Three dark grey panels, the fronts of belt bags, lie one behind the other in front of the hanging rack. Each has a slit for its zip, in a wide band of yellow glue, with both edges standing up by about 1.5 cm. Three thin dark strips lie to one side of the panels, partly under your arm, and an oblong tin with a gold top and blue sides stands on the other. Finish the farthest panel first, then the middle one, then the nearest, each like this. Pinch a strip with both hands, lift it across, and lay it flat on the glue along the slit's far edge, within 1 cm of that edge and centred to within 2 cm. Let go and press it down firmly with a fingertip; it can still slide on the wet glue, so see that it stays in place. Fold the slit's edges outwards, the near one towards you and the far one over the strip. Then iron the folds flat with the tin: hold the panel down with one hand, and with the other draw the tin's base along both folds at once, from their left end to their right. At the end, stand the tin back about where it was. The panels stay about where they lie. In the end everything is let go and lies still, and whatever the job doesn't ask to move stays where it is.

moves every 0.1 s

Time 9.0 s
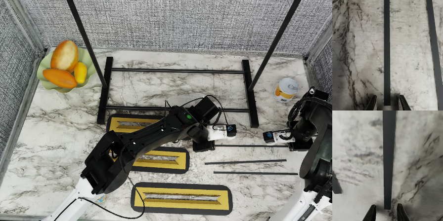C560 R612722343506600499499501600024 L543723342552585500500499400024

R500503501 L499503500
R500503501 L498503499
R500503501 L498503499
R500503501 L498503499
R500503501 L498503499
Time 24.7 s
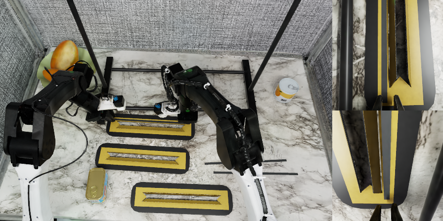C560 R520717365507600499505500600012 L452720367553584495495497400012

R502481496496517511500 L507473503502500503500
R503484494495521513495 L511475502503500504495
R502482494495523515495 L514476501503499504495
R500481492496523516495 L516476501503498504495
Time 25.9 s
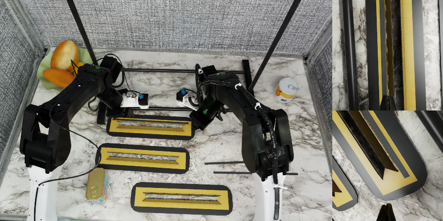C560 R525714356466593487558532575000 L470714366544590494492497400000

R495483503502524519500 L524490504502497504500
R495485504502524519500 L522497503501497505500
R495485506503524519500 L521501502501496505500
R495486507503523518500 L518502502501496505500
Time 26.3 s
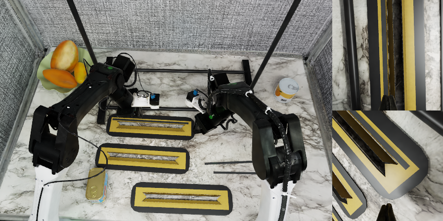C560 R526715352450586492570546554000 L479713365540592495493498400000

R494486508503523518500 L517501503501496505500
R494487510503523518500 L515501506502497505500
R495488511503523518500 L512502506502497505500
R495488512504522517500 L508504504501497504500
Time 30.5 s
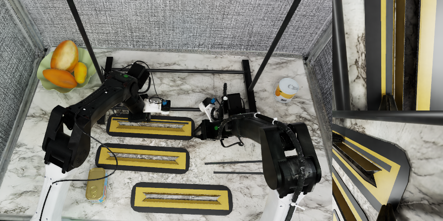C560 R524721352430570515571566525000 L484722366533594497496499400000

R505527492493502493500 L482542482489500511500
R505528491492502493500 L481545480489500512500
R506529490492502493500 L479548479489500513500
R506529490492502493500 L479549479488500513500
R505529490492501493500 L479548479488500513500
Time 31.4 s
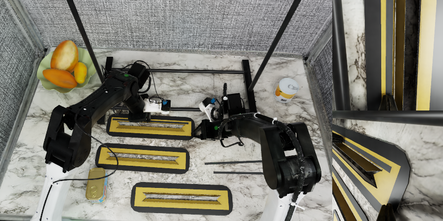C560 R524721353429569515570567524000 L484722366533594497496498400000

R506529490492501493500 L479548479489500513500
R506529489492502492500 L479548479489500513500
R507529489492502492500 L479548479489500513500
R507529489492502492500 L479548479489500513500
R507529489492502492500 L481543481490500511500
R507529489492502492500 L484537484492500509500
R507529489492502492500 L490521490495500505500
R507529489492502492500 L496506496499500501500
R507529489492502492500 L499490498500501500500
R507529489492501492500 L501475499501501499500
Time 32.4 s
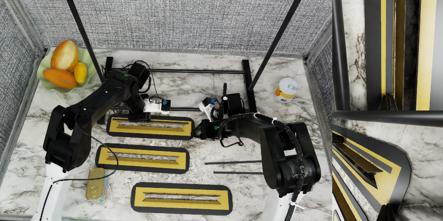C560 R524721353429569515570567524000 L484722366533594496496498400000

R507529489492502492500 L513468497501501495500
R507529489492502492500 L525461495501500491500
R507529489492501492500 L538466490500500486500
R507529489492501492500 L547471486499500483500
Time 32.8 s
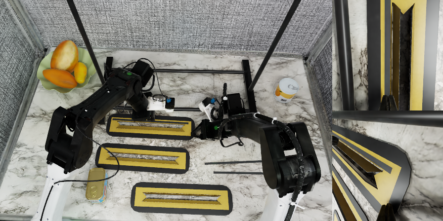C560 R524721353429569515570567524000 L488718366536593496496498400000

R507529489492501492500 L552472487500500480500
R507529489492501492500 L550475489501500480500
R507529489492502492500 L544475491501499481500
R507529489492502492500 L539473495502499482500
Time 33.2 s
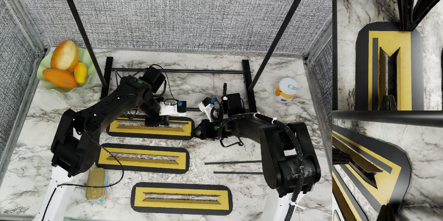C560 R524721353429569515570567524000 L503719361548587494496495400000

R507529489492502492500 L534471498503499483500
R507529489492501492500 L527471499503500485500
R507529489492501492500 L523473499503500487500
R507529489492502492500 L519475499503500489500
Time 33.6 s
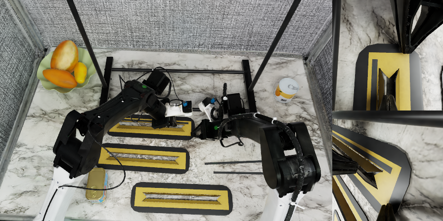C560 R524721353429569515570567524000 L510719360555583494497495400000

R507529489492502492500 L517477498503501490500
R507529489492501491500 L515478498503501491500
R507529489492501492500 L514478499503501491500
R507529489492501492500 L512480499503501492500
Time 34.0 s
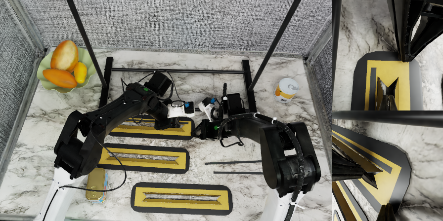C560 R524721353429569515570567524000 L512720360558581495498496400000

R507529489492501492500 L510482499503501493500
R507529489492501491500 L508481499503501493500
R508529489492502491500 L507480500503501494500
R508529489492502491500 L507478500503502494500
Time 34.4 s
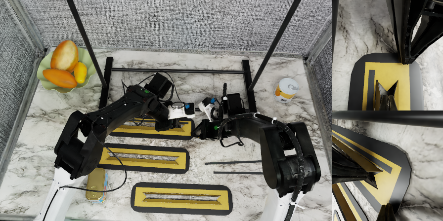C560 R524721353429569515570567524000 L513721359559581495498495400000

R508529489492502491500 L507476501503502494500
R507529489492501491500 L507476501503502494500
R507529489492502491500 L507476501503502494500
R508529489492502491500 L506477501503501494500
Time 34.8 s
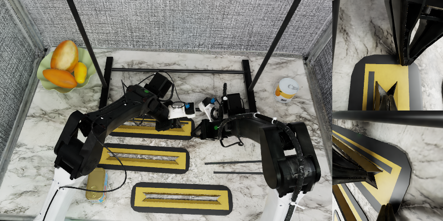C560 R524721353429569515570567524000 L514720359560580495497496400000

R508529489492502491500 L505479501503501495500
R508529489492502491500 L503485501503501497500
R508529489492502491500 L501496500
R508529489492501491500 L499505499
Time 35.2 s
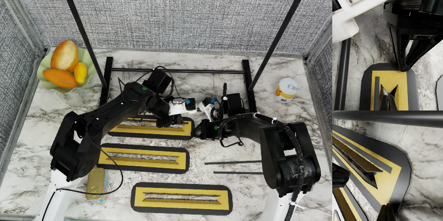C560 R524721353429569515570567524000 L515713360564577497496500400000

R508529489492502491500 L498508498
R508529489492502491500 L498508498
R508529489492502491500 L498507498
R508529489492502491500 L499506499
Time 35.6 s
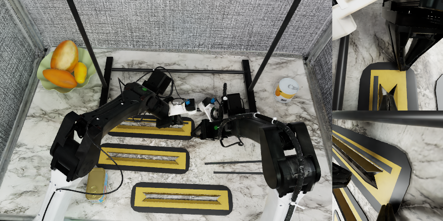C560 R524721353429569515570567524000 L515714360564577497496499400000

R507529489492501491500 L499505500
R508529489492502491500 L499505500
R508529489492502491500 L499505500
R508529489492502491500 L499505500
R508529489492501491500 L499504500
R508529489492502491500 L499504500
R507529488492502491500 L499504500
R508529489492502491500 L499504500
R508529489492502491500 L499504500
R508529489492502491500 L499504500
R508529489492502491500 L499505500
R508529489492502491500 L499506500
R508529488492502491500 L498510499
R508529489492502491500 L498511499499499501500
R508529489492501491500 L499509499
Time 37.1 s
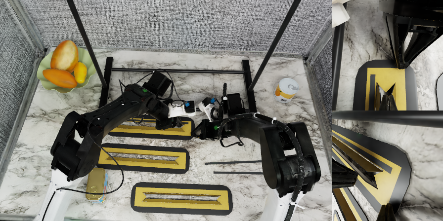C560 R524721353429569515570567524000 L514717359562578496496498400000

R508529489492502491500 L500507501
R508529489492502491500 L501507502
R508529489492502491500 L501508502
R508529489492502491500 L501508502
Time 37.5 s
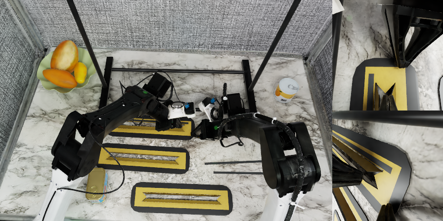C560 R524721353429569515570567524000 L514719359562578496496498400000

R508529489492502491500 L501507502
R508529489492502491500 L501505502
R508529489492502491500 L501504502
R508529489492502491500 L501502501
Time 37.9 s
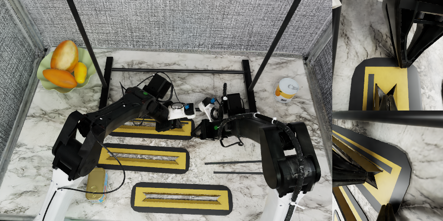C560 R524721353429569515570567524000 L514720359562578496496498400000

R508529489492501491500
R508529489492502491500
R508529489492502491500
R508529489492502491500
R508529489492502491500
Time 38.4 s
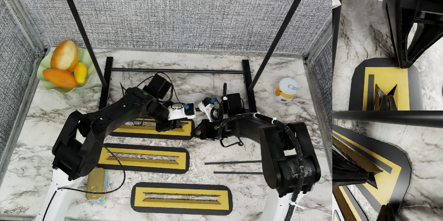C560 R524721353429569515570567524000 L514720359563578496496498400000

R508529489492502491500
R508529488492502491500
R508529489492502491500
R508529489492502491500
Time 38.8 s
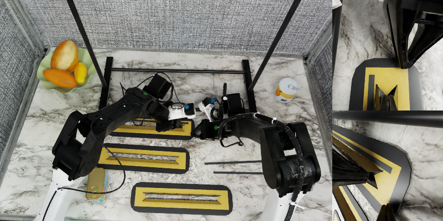C560 R524721353429569515570567524000 L514720359563578497497498400000

R508529489492502491500
R508529489492502491500
R508529488492501491500
R508529489492502491500
R508529489492502491500
R508529488492502491500
R508529489492501491500
R508529489492502491500
R508529488492502491500 L500499500
R508529489492502491500 L500497500
R508529489492502491500 L500498500
R508529489492501491500 L500497500
R508529488492502491500 L500498500
R508529489492502491500 L500498500
R508529489492502491500 L500497500
R508529489492502491500 L500498500
R508529489492502491500 L500498500
R508529489492502491500 L500497500
R508529489492502491500 L500498500
R508529489492502491500 L500497500
R508529489492502491500 L500498501
R508529489492502491500 L500498500
R508529489492502491500 L500498500
R508529489492502491500 L500498500
R508529489492502491500 L500497501
R508529489492502491500 L500498500
R508529489492501491500 L500498500
R508529489492502491500 L500498501
R508529489492502491500
R508529489492502491500 L501498500
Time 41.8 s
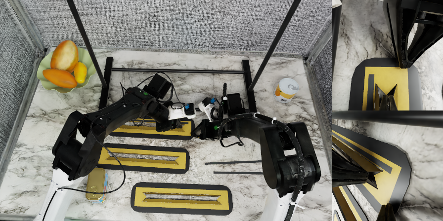C560 R524721353429569515570567524000 L514720359562578496497498400000

R508529489492502491500
R508529489492502491500
R508529489492502491500 L501498501
R508529489492501491500
R508529489492501491500
R508529489492502491500
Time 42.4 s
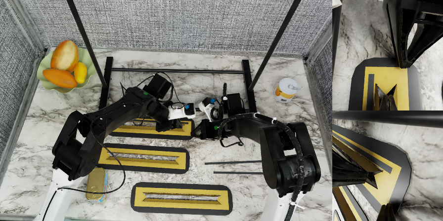C560 R524721353429569515570567524000 L514720359562578496497498400000

R508529489492502491500
R508529489492502491500 L501499501500500500540
R508529489492502491500 L501499501500500500540
R508529489492502491500 L500501500500500500528
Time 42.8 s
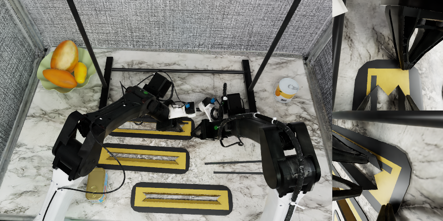C560 R524721353429569515570567524000 L515719360563578497497499400040

R508529489492502491500 L499503498499500500506
R508529488492502491500 L499503498
R508529488492502491500 L499503498
R508529489492502491500 L499503499
R508529488492502491500 L499503498
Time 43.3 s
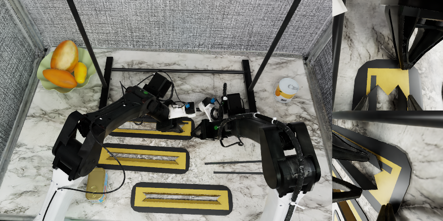C560 R524721353429569515570567524000 L515719360563578497497498400044

R508529489492502491500 L499503498
R508529488492502491500 L499503499
R508529488492502491500 L499502500
R508529489492502491500
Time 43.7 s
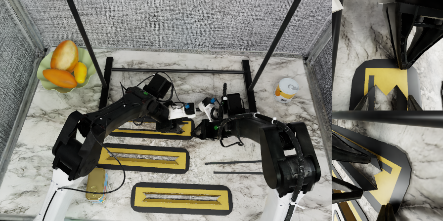C560 R524721353429569515570567524000 L514719359563578496497498400044

R508529489492502491500
R508529489492502491500
R508529488492502491500
R508529488492502491500
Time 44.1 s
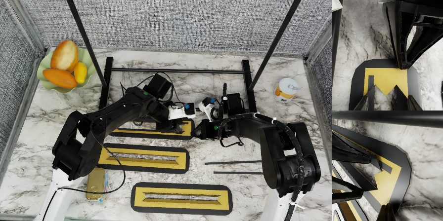C560 R524721353429569515570567524000 L514720359563578496497498400044

R508529488492502491500
R508529488492502491500
R508529488492502491500
R508529489492502491500
R508529489492502491500 L500495500
R508529488492502491500 L500490500
R508529489492502491500 L499481500500496501500
R508529488492502491500 L497472499500493502500
R508529488492502491500 L492467496499486502500
R508529489492502491500 L488463492500480503500
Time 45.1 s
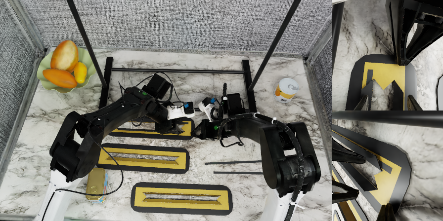C560 R524721353429569515570567525000 L513719358561579497502495400044

R508529489492502491500 L483462487500476502500
R508529488492502491500 L481463488502474502500
R508529488492502491500 L476467487502473501500
R508529489492502491500 L472471487503473501500
